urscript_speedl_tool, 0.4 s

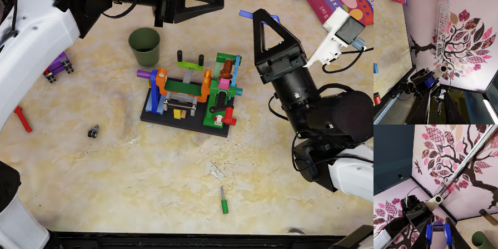R 114 368 339, -45 -44 78, 36 71 60, 24. L 42 344 365, 99 17 -4, 17 -99 3, 23. Camera 712, -1 91 41, 100 1 0

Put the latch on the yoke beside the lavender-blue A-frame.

speedl(in_tool([0.000, 0.000, 0.000, 0.00, 0.00, 0.00]), a=5) # right
rq_move(255) # right
speedl(in_tool([-0.020, 0.024, -0.011, -0.22, 0.11, 1.39]), a=5) # left
rq_move(185) # left
